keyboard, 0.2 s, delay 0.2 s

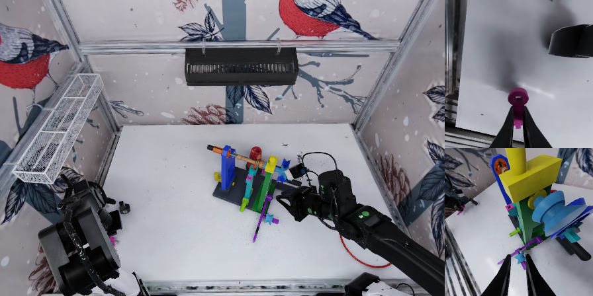R 179 687 389, -62 56 55, 75 21 63, 23. L -376 840 336, -5 100 3, 92 4 39, 13. Camera 876, 0 76 65, 100 0 0

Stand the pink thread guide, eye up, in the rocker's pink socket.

L> r6 i1 j1 x5
